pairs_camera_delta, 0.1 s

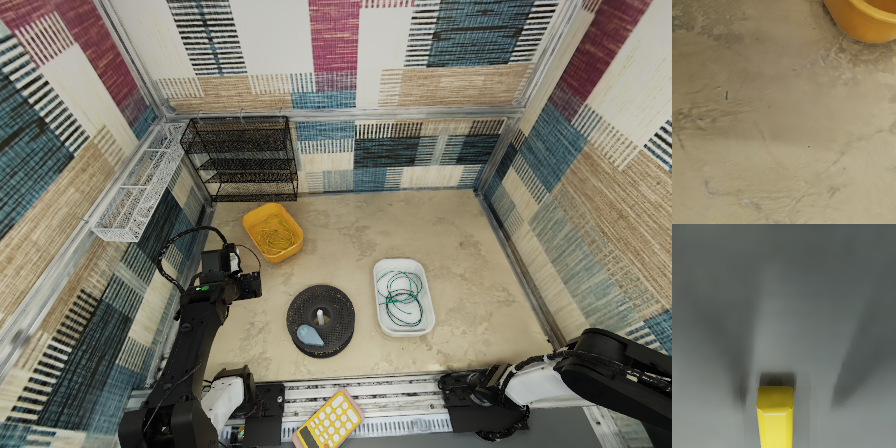R 517 570 598, -17 67 72, 25 74 -62, 35. L -274 174 808, -7 11 99, 99 -12 8, 92. Camera 869, -2 -63 -78

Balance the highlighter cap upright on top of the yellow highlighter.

R: position x=-2 y=+7 z=+14 rotation rx=+0.5 ry=-0.1 rz=+0.1 grip=+1 | L: position x=+0 y=+0 z=+0 rotation rx=-0.1 ry=+0.0 rz=+0.0 grip=+1
